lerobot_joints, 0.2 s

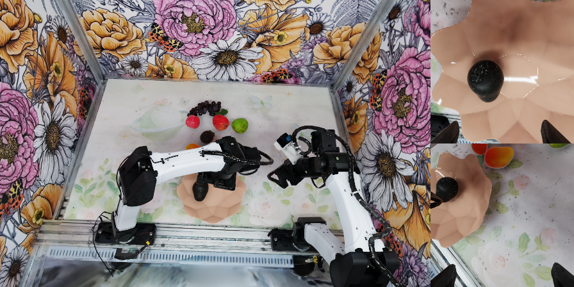R joints 2 54 51 -66 -30 -30, 189 -208 189, 29 53 -80, 66 -71 -24, 90. L joints -67 112 96 -83 -11 -63, 159 10 130, 11 21 -97, -8 -97 -22, 79. Camera -193 10 982, 51 0 -86, 4 -100 2
{"right_j1.pos": 2.0, "right_j2.pos": 54.5, "right_j3.pos": 51.3, "right_j4.pos": -65.9, "right_j5.pos": -30.4, "right_j6.pos": -30.1, "right_grip.pos": 96, "left_j1.pos": -66.7, "left_j2.pos": 111.9, "left_j3.pos": 96.2, "left_j4.pos": -82.7, "left_j5.pos": -10.5, "left_j6.pos": -62.5, "left_grip.pos": 84}

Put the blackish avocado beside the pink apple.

{"right_j1.pos": -0.1, "right_j2.pos": 52.4, "right_j3.pos": 51.3, "right_j4.pos": -68.2, "right_j5.pos": -31.5, "right_j6.pos": -28.4, "right_grip.pos": 97, "left_j1.pos": -67.3, "left_j2.pos": 112.8, "left_j3.pos": 95.9, "left_j4.pos": -85.7, "left_j5.pos": -12.1, "left_j6.pos": -63.4, "left_grip.pos": 83}
